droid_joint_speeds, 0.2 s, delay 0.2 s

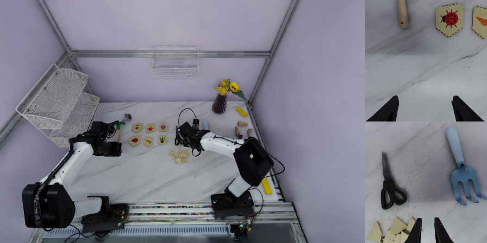R joints 37 88 53 -30 26 45, 313 -152 94, 56 -11 -82, -21 -98 -2, 16. L joints -6 72 53 -53 0 -1, 267 274 124, 32 -4 -95, -10 -100 1, 70. Camera -179 -38 904, 62 -6 -79, -10 -100 0

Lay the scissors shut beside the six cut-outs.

[0.02, 0.01, 0.01, -0.02, 0.04, 0.01, 0.84, 0.00, 0.00, 0.00, 0.00, 0.00, 0.00, 0.26]
